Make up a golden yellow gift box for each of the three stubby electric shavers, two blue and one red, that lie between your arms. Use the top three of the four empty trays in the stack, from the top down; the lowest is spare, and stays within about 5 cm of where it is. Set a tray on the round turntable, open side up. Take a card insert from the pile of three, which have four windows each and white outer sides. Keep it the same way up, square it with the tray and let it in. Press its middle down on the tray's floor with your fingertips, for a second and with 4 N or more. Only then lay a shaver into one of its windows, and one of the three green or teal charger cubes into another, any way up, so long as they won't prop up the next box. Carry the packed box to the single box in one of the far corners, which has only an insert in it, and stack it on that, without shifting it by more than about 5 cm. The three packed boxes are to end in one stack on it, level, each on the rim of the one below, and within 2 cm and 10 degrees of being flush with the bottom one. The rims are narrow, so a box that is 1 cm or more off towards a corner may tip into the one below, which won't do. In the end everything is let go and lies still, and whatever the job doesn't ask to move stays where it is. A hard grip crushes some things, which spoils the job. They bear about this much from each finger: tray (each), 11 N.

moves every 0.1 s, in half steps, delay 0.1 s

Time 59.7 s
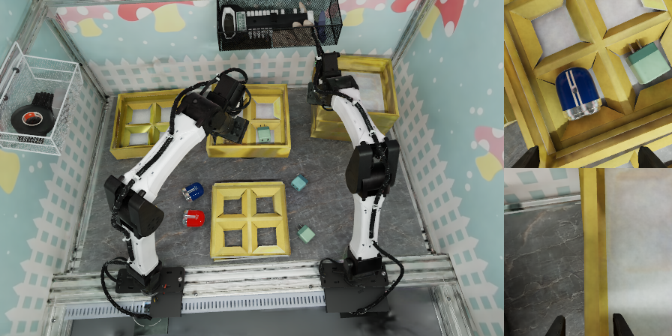C563 R557708423507582557599500488029 L483689377514589544591507458066

R502516500 L509510487500564506500
L511514483500566506500
L511518481500566506500
L511516481500566504500
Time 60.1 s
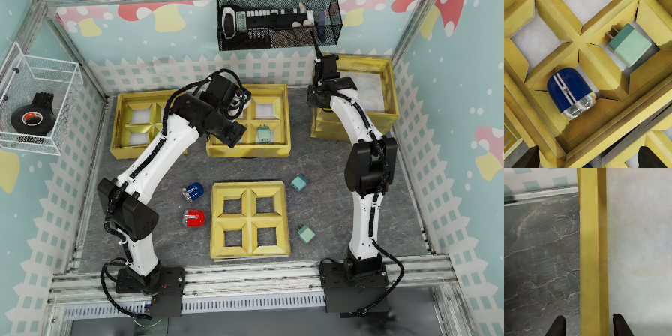C563 R557711423507583556599500488029 L484689375522589540575511435066

L511516485500566504500
L511518483500566504500
L513520483500566502500
L511522479500568502500
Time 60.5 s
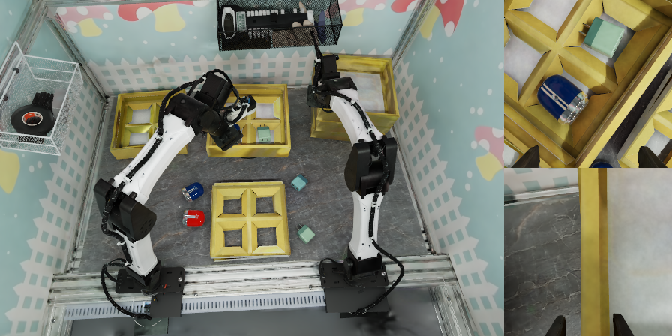C563 R557711423506583556599500489029 L485689374530589535551516415066

L509524477498568502500
L510524475498568502500
L512530473498566502500
L514534471496564502500
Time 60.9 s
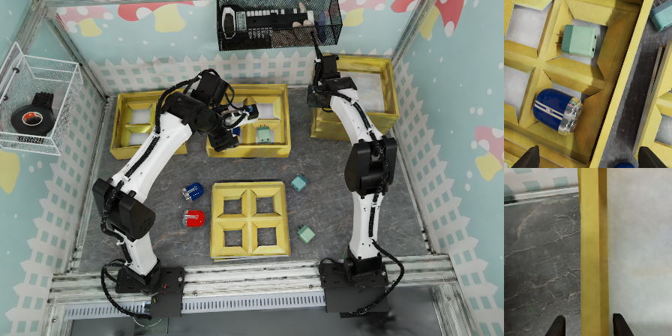C563 R557711423506583556599500489029 L486689372536589529527520406066

L514540475494550500500
L513546481490536499500
L511550485488526497500
L513546491488520497500
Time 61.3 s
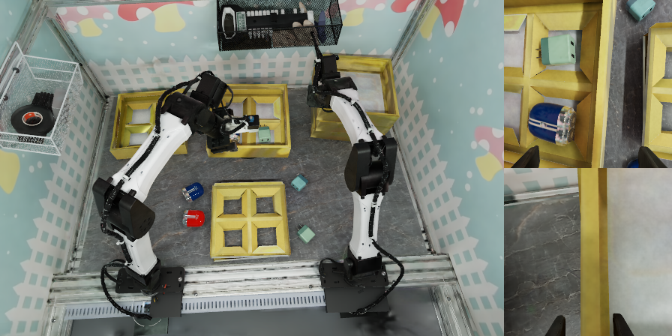C563 R557711423506583556599500489029 L487691370540589524507523403066

L512548493488516495500
L512542497490514495500
L512540497488510495500
L510532497490508495500
